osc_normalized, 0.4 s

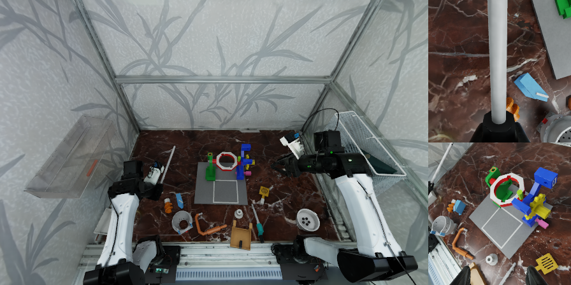R 256 -187 322, 40 66 -64, 62 -71 -34, 50. L 229 303 163, 41 -19 -89, -31 -95 6, 22. Camera -111 61 894, 64 -1 -77, -1 -100 0

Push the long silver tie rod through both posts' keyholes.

[0.008, 0.156, 0.021, 0.023, 0.234, -0.008, -0.07, 0.129, -0.233, 0.091, 0.029, -0.176, -0.423, 1.00]
